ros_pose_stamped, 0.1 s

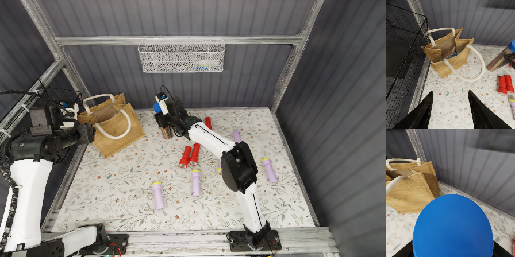R 503 75 230, 72 53 -44, 59 -81 0, 64. L 320 336 333, 75 7 -66, 9 -100 0, 59. Camera -124 -66 872, 64 0 -77, -2 -100 -1
right_pose: {position: {x: 0.5030, y: 0.0747, z: 0.2302}, orientation: {x: -0.806, y: -0.264, z: -0.503, w: 0.166}}
right_gripper: {position: 0.0640}
left_pose: {position: {x: 0.3198, y: 0.3357, z: 0.3328}, orientation: {x: -0.910, y: -0.042, z: -0.411, w: 0.017}}
left_gripper: {position: 0.0594}

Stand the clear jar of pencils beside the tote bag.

right_pose: {position: {x: 0.5166, y: 0.1163, z: 0.2027}, orientation: {x: -0.770, y: -0.272, z: -0.544, w: 0.192}}
right_gripper: {position: 0.0231}
left_gripper: {position: 0.0603}
